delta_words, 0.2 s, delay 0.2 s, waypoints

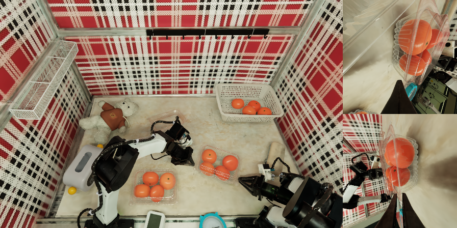R 307 819 294, -76 39 51, 32 92 -23, 12. L 96 826 375, 66 73 -19, 71 -69 -16, 0. Camera 890, 0 77 64, 100 0 0

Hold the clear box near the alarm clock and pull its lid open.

R left 5 away 9 cw 1 tipright 1 close 1 L right 12 away 3 tipaway 1 ccw 1
